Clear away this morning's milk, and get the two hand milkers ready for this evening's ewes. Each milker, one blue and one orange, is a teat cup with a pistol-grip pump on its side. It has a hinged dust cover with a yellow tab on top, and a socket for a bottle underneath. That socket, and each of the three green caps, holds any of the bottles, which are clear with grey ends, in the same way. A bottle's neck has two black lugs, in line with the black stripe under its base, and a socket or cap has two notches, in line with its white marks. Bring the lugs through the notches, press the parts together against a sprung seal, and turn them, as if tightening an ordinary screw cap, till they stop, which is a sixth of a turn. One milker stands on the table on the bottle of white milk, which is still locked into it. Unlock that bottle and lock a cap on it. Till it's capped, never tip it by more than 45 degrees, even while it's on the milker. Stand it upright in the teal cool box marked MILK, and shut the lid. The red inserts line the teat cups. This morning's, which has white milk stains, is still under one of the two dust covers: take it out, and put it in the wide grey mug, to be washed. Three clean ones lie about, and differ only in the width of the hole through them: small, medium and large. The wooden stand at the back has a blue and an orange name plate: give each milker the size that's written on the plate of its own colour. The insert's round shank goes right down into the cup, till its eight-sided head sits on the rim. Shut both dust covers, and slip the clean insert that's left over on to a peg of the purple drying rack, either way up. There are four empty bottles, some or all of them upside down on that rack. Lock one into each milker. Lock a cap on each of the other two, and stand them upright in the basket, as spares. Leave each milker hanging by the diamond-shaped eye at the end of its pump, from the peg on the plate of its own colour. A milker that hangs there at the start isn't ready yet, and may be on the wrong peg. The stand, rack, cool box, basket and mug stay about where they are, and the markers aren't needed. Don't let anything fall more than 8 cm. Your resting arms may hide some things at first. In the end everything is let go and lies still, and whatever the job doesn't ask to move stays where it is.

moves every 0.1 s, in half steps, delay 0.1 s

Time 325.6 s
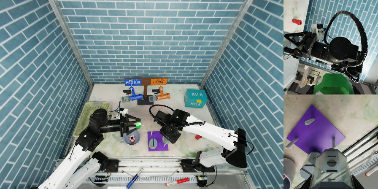C550 R542678317502600507571504429050 L502634319598511518505405531046

R466446508530472538490 L506516492496506499490
R465446507531470542490 L504516493496506499490
R467450504531468542490 L504516493497506500490
R467452504530468544490 L504512493
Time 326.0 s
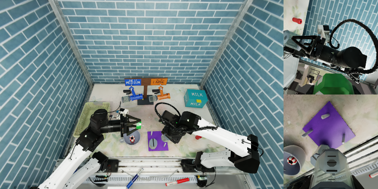C550 R540671317486597518575522438050 L503636318598511517505405532046

R467450504530468544490 L503504494
R463448503528466548490 L501502496
R460444500527464549490
R459442499528462551490
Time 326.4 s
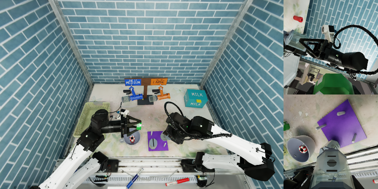C550 R539667316468591526577541451050 L503637318598511515506405532046

R456438499530462552490
R453436499533462555490
R453432499534462557490
R449426500535462558490
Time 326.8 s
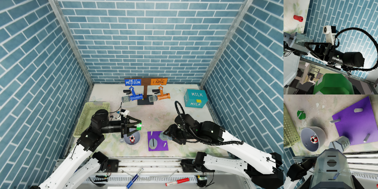C550 R538663315449581529574559466050 L503637318598511515506406532046

R448420501537462559490
R445414501540462559490
R445410501541462561490
R446402500544464561490
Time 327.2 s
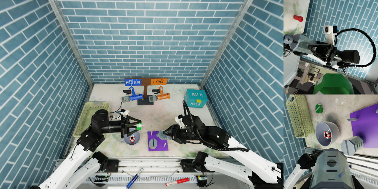C550 R536659315432567530564574480050 L503637318598511515506405532046

R448398501545464562490
R449392500550464564490
R452388500552464564490
R455384497552464564490
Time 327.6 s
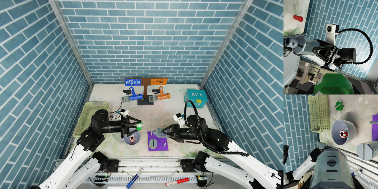C550 R532655316418549530550586495050 L503637318598511515506405532046

R458378494555464564490
R463376492557462565490
R469376486558462564490
R475376480559462565490
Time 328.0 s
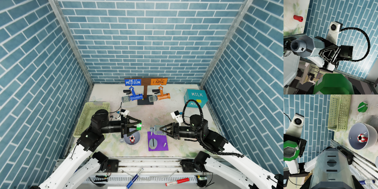C550 R528649318408528526531594510050 L503637318598511515506405532046

R479374473561462564490
R483388477558466558490
R486398483554472551490
R484416484544478541490
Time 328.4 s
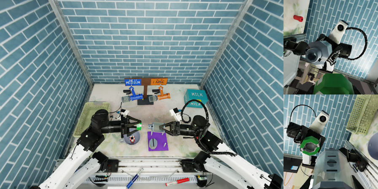C550 R526642318402505518510596526050 L503637318598511515506405532046

R483426480538482533490
R484430476533486527490
R489434475530488524490
R487440473527488521490
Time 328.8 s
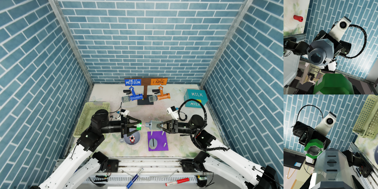C550 R523641320401497514502595532050 L503637318598511515506405532046

R486446475524488518490
R487448473521490516490
R494446477520492517490
R499444482521494518490
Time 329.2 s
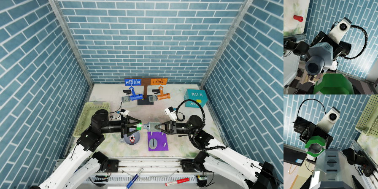C550 R520641318401496510500595532050 L503637318598511515506405532046

R501444487521496518490
R501442487523496517490
R503444486523496517490
R503444486523496517490
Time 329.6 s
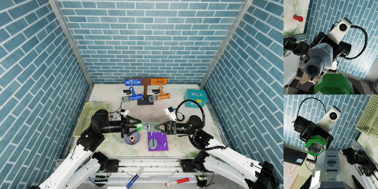C550 R520641317401496510499595532050 L503637318598511515506405532046

R503444486523496517490
R501448487520496517490
R501456490517496514490
R501468493513498510490
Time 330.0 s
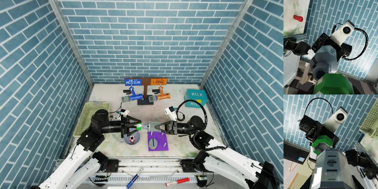C550 R520637316401491508495593537050 L503637318598511515506405532046

R501480496507498504490
R500492497
R500502500
R500508500
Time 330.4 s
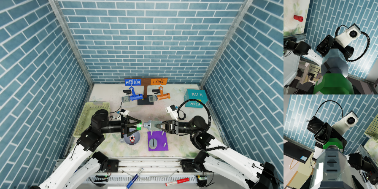C550 R521633316401487507491590542050 L503637317598511515506406532046

R499510501
R500510503
R500510503
R500510503
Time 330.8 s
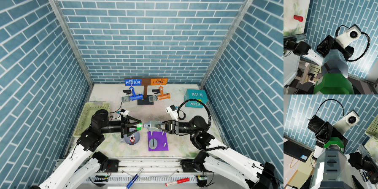C550 R521633315401487506490590542050 L503637317598511515506406532046

R500508503
R499508501
R499508501
R499506501
R500504503
hold
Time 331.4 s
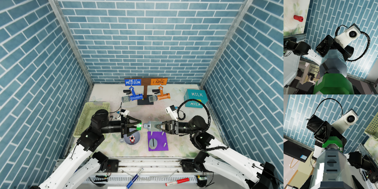C550 R521634315401488506491591541050 L503637317598511515506406532046

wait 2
R497502500
R494500500500502500490
R490498501500504500490
R487496501501506499490
R487494504503508500490
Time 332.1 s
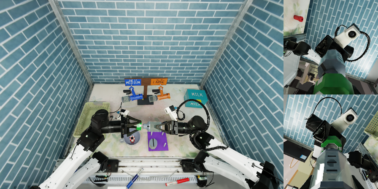C550 R520634315401488506492591541050 L503637317598511515506406532046

R489490506503508500490
R493486507503508503490
R496484507503506503490
R499486507503506503490
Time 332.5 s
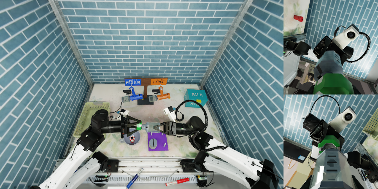C550 R518635314401490508494591541050 L503637317598511515506406532046

R500486506503504503490
R499484504
R500484503
R500486503
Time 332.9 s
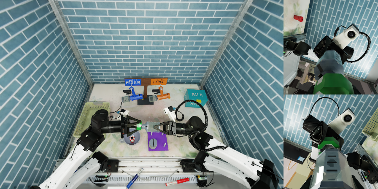C550 R518635315401490509494591541050 L503637317598511515506406532046

R501492501
hold
R496498499
R493498496
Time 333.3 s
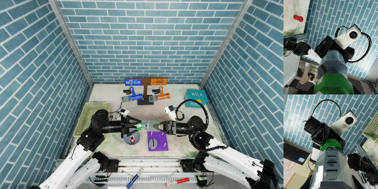C550 R518634315401489509494591542050 L503637317598511515506406532046

R490498499
R490496504
R493496504
R496496501
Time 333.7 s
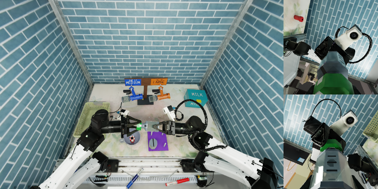C550 R516634315401489509494591542050 L503637318598511515506406532046

hold
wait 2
R499496501
R496496501 L501498499
R492496503 L500500500
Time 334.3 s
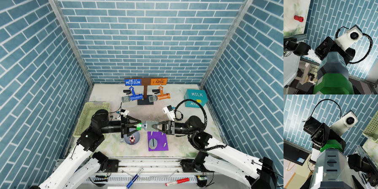C550 R516634315401489509494591541050 L503637318598511515506406532046

R492496503
R490498501
R490498501 L500502500
R493500501489500503490 L500498500511502500490
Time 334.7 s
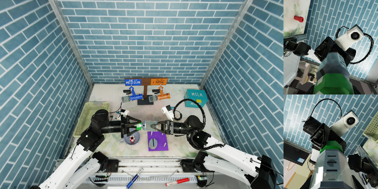C550 R514634315401489509494591542050 L503637318598511515506406532046

R496500501477498503490 L501496501521502499490
R499500501463496503490 L501496499535504499490
R499500501453496504490 L500496500545504497490
R499502501446496503490 L500496500551504497490
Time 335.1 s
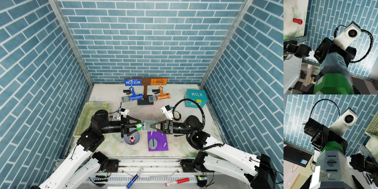C550 R514633316401489509492594534050 L503637318598510515506403523046

R500502500442494504490 L501496501555504499490
R500502500441494503490 L501496501557504497490
R500502500441494503490 L501496501557504497490
R501502501451496504490 L500500500548504497490
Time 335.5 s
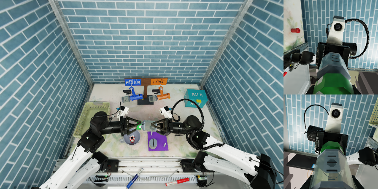C550 R514633316401490510491599510050 L503636319599505516505400499046

R503502503460498503490 L501502501538504499490
R503502503473498501490 L499502501525502500490
R506502503482500501490 L500504500514502500490
R506502503490500501490 L500504500508500500490
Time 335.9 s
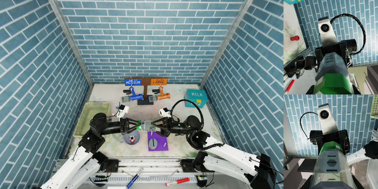C550 R514633317401491511490599493050 L503636319599502515504402482046

R507502501493500501490 L500504500
R506502500493500501490
R506502500493500501490
R506502500493500501490
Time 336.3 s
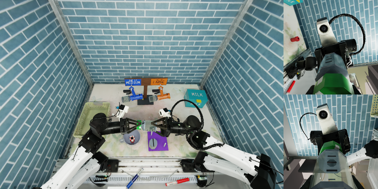C550 R514633317401491510490599492050 L503636319599501515504402480046

R506502500493500501490
R506500500493500501490
R506500500493500501490
R506500500493500501490
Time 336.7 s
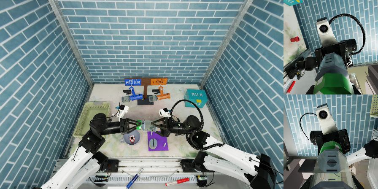C550 R514633317401491510490599492050 L503636319599501515504402480046

R506500500494500503490
R504498501
R504496501
R504494501 L499496501
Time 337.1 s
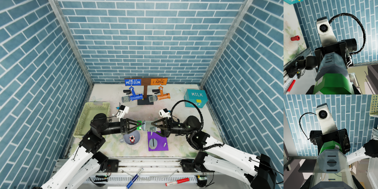C550 R514634316401491510491599491050 L503637319599501515504402481046

R504494501 L499496501
R501496499499500501490 L500496500503500500490
R500498497 L501496499
R500498497499498501523 L501498499
R500498497499498501523
R501500496499498499521
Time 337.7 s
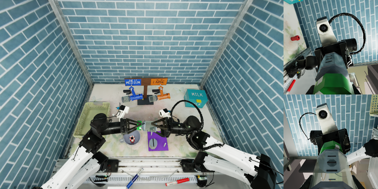C550 R515633316401491510489599489061 L503637319599502514505402480046

R500512494503496494500 L499492501
R516518490504492493500 L499494501
R531520486503490492500 L500494503
R548520489503494494500 L493504504496494504490
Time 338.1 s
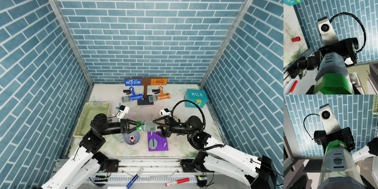C550 R517632317401490510488598487072 L503637319599501514505403477046

R554520491503496494500 L487516507494490511490
R541522496503500494500 L470526507494482520490
R527520499504500493500 L456534507497476528490
R506532497499496490500 L442522510500470531490
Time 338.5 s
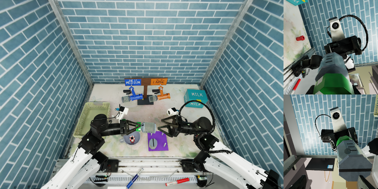C550 R526629317402486513485598490072 L501641319598507518511403480046

R496542501496496487500 L435512509503466534490
R492544503494496486500 L434514510500466537490
R492542500496496487500 L432520511496466538490
R492540503496498487500 L432526514492466540490
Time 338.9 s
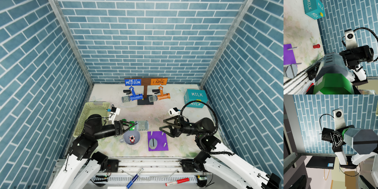C550 R527628316402485511484598492072 L491641321591521535529406481046

R492540503496498487500 L432528514489468540490
R493534501499498490500 L432528517487468541490
R493526501499498493500 L432528520484470541490
R496514501 L431528521482470541490
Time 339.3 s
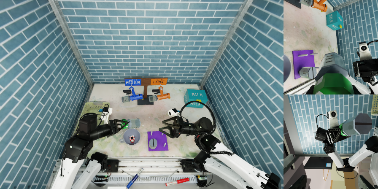C550 R527632316401489511488599489072 L480644324578538550548413492046

L429528520482472541490
L428528521479474541490
R501496499 L426528520479476541490
R501496499 L424528523476476541490
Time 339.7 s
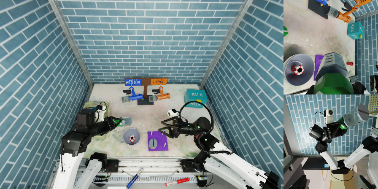C550 R526634316401491511490599489072 L469647329560556557564424508046

R500496500 L421528523476478541490
L417528524475480542490
L414530524473482541490
R501496499 L438522511480488531490
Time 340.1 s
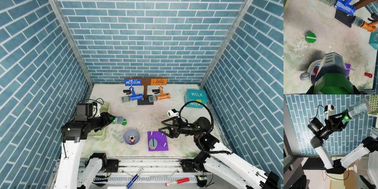C550 R526634316401491511490599489072 L457651334539573556576440525046

R501496499 L439522510479490530490
L434524510477490531490
L439516510480492525490
L434520513479492527490
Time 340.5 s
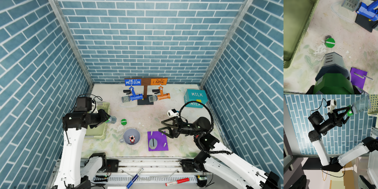C550 R526634316401491511490599489072 L447654338524583550582455536046

L431528513476492527490
L434526510477494525490
L429528509476494527490
L428530510476496527490
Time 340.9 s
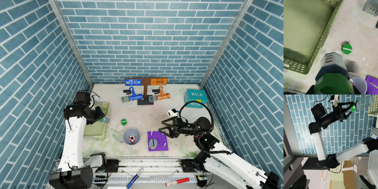C550 R526634316401491511489599489072 L437659343511590541585470543046

L428530510476496527490
L434530507477496523490
L443524506482496518490
L453518504484496516490
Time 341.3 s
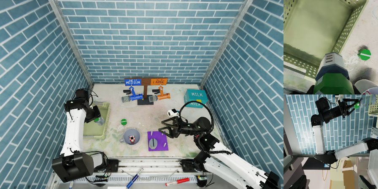C550 R526633316401490511489599489072 L428665345501595530587484547046

L460514503486496511490
L467510501487496510490
L472506497489496508490
L476506496490496507490
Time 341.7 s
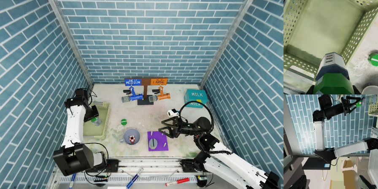C550 R526633316401490511489599489072 L423668347496597525587491548046

L479508493490496504490
L480510494489496503490
L482512493487496501490
L486508492489496503490
